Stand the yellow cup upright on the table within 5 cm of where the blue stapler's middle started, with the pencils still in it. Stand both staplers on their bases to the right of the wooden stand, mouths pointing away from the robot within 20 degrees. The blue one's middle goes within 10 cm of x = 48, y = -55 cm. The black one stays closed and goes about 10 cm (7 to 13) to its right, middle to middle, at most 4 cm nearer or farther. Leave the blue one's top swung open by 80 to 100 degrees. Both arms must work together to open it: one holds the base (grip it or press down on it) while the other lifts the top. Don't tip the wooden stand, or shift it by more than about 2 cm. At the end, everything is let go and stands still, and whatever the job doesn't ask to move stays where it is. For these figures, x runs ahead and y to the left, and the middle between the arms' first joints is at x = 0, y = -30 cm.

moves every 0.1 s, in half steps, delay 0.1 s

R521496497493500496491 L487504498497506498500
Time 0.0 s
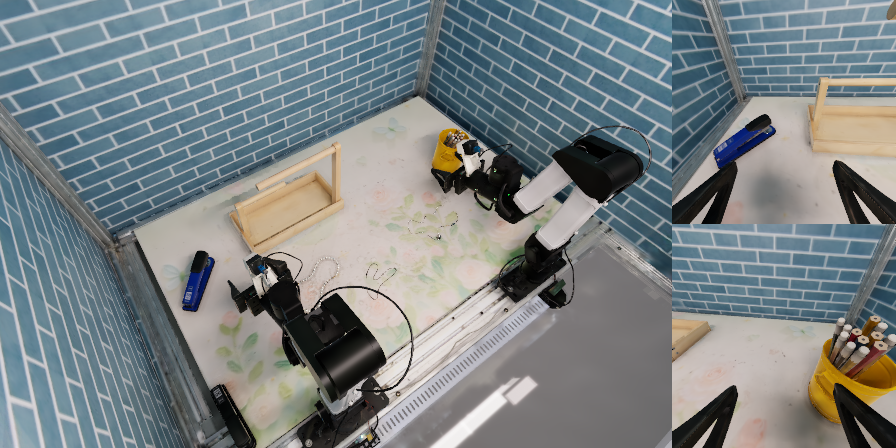C554 R575705450439517577578494563093 L445704362436518575576504564092

R542492492487498491491 L476508496494512494500
R565486496480496487486 L462510496490520491494
R573494496473488482490 L460506502488528489494
R570520504464480475486 L463504509485536490494
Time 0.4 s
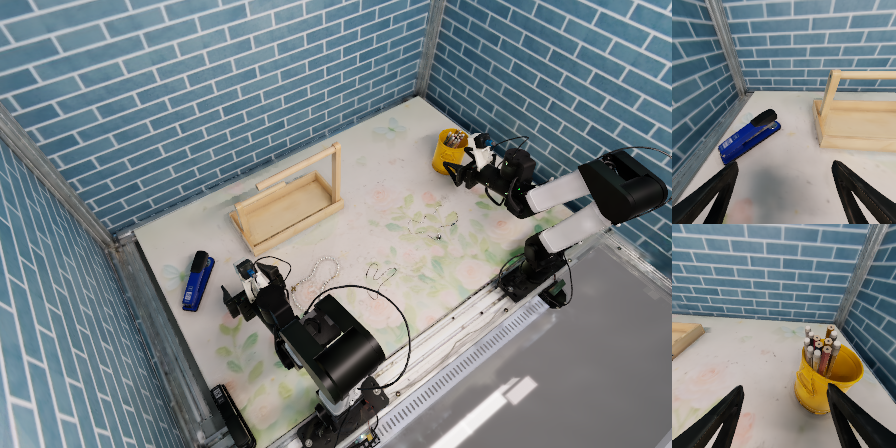C554 R583699452442519579580493560078 L439706359438524575577502563088

R563536504457472474491 L469508510482540488500
R552540506455466474486 L473514511478542485495
R546532507456462475490 L476520508477542484500
R538524516458460476486 L478528504473540482495
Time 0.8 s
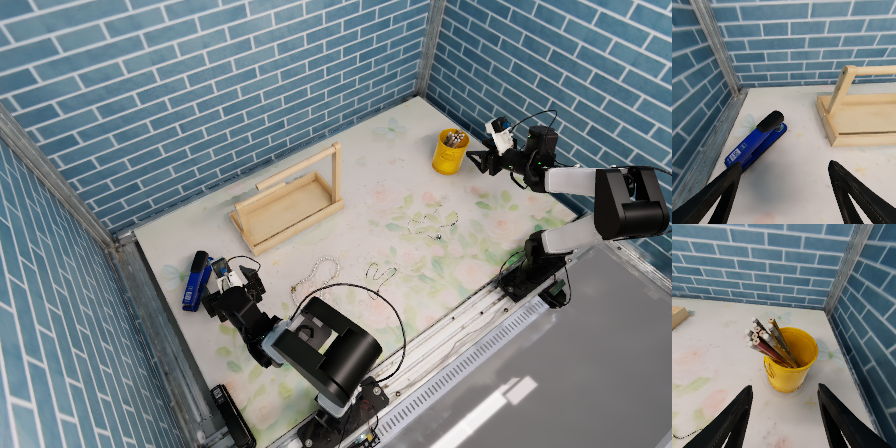C554 R598698459443537573577492564061 L430706359449532580585502553082

R534516521461462476491 L480536501472538481500
R518508527461464476486 L478536500472538481495
R509502530461468476490 L477534499471538483500
R490498532461472476492 L473532494471536483500
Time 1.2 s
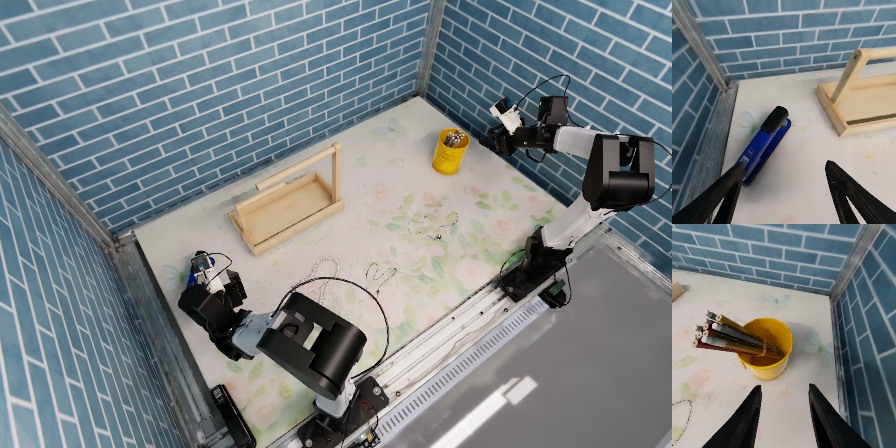C554 R606696470441555559567493574043 L422708359463545581591502540076

R479498531461476476500 L474530492471536483500
R461508522461476476500 L478530490472534484500
R454518510462478477500 L485530490477532484500
R460526499466482479500 L495528489480528487500
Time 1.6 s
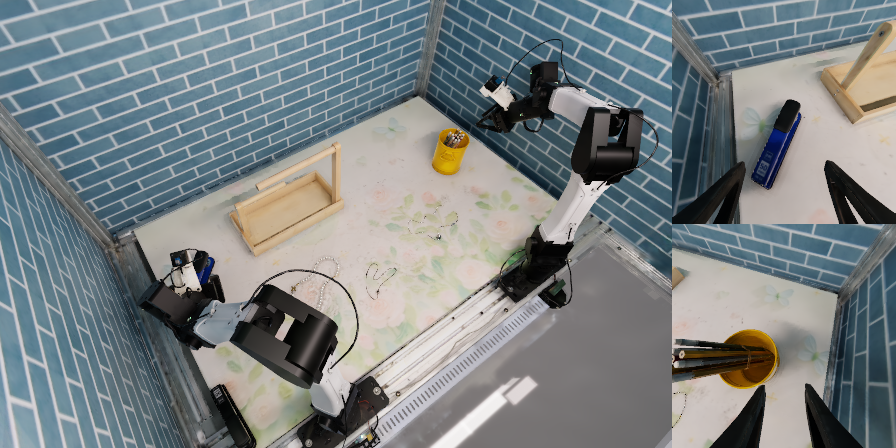C554 R602692481442568545557495582039 L413710358476557578596502528076

R477526484472488484500 L507522493489522488500
R482524483477490487500 L508516496492518490500
R481522485482490488500 L504510498494516491500
R476518493485488490500 L496506499494514494500
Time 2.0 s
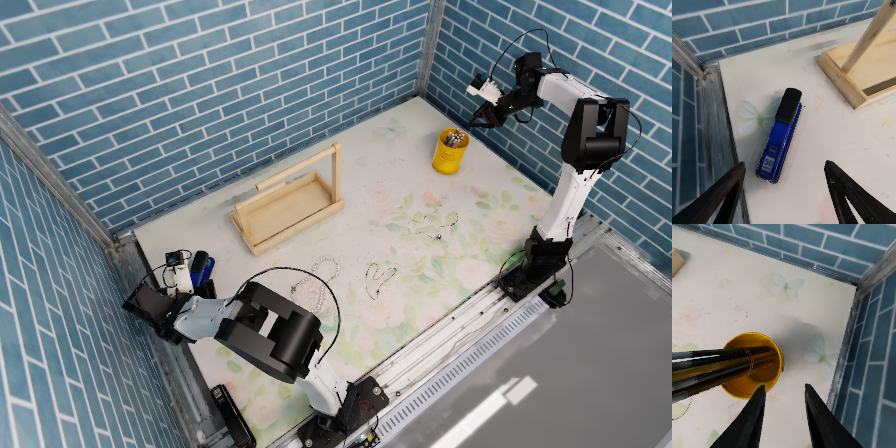C554 R598695483445576535552499585039 L411713357485564575598500520076

R476518493487488491500 L494502498496512495500
R480516491488490492500 L497504498496512495500
R482514490488490492500 L497506498497510493500
R481512492488490492500 L497504498497510493500
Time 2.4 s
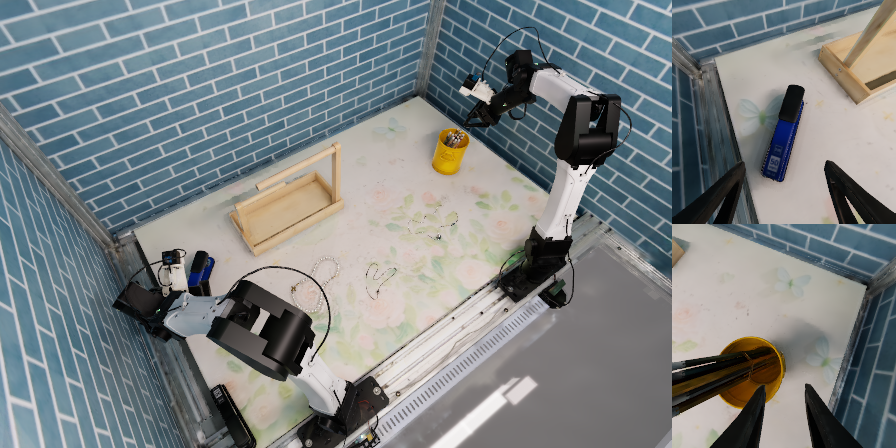C554 R595696484447579530548499588039 L409714357488567574599501516076

R480512494489490495500 L497504498499510494500
R485512490489492495500 L500502500499508494500
R491512484489494498500 L504502501501508496500
R494510484491494499500 L506500502502506494500
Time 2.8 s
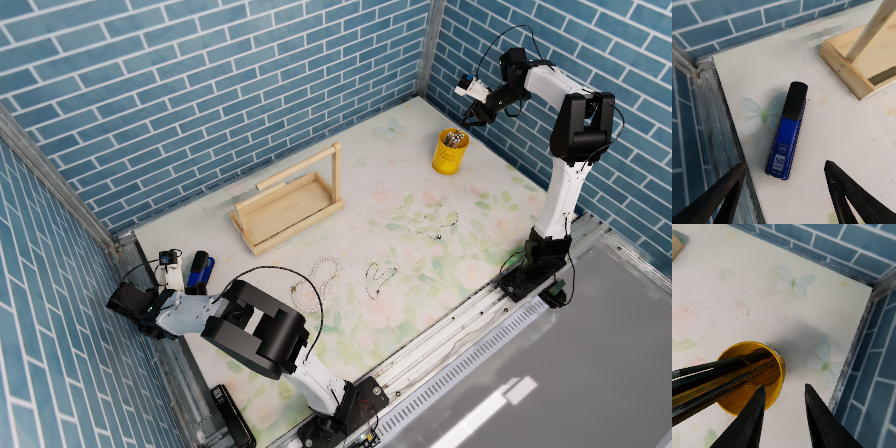C554 R593697486448581527546499589039 L408714356490568572599500513076

R494506484491496499500 L505500503503504495500
R493506486493496500500 L503498502503504495500
R495506487493496500500 L502498504503504495500
R493506488493496500500 L502498504
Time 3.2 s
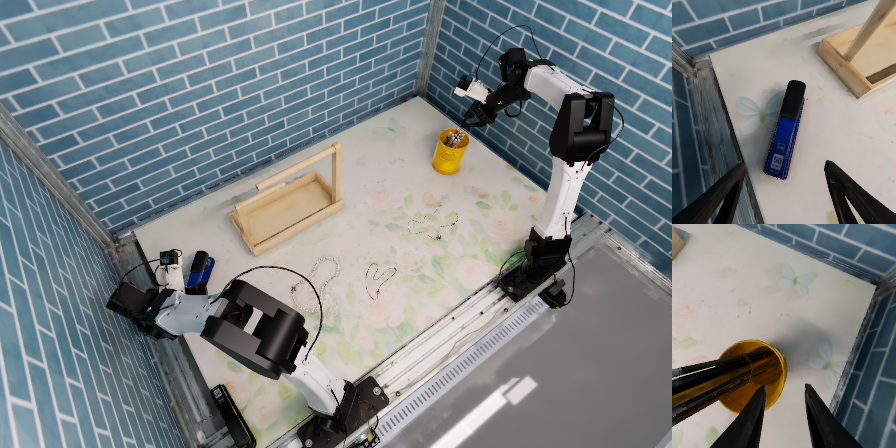C554 R593697485448582526545500589039 L408714356491569572599499513076

R494504491
R496502495 L504500501
R497500498
hold
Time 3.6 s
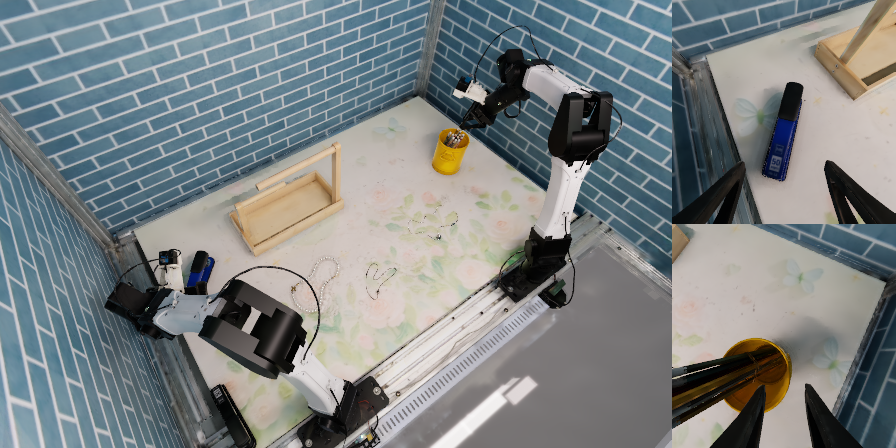C554 R593698484449583523544502590039 L409714356493568573599498511076

hold
hold
R498510503499504497500 L497516508
R494520506497510493500 L495530514
R491536510495514489500 L493548524499498502500
